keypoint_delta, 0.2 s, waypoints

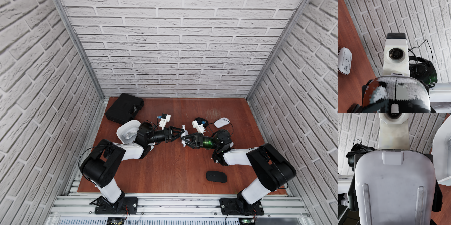R 81 680 383, -99 -4 11, -1 95 32, 56. L 70 668 416, 98 -2 18, 3 -95 -31, 56. Camera 881, 1 77 63, 100 -1 0

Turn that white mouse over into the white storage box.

R500499500500479493500521507 L500500500500507502500494498
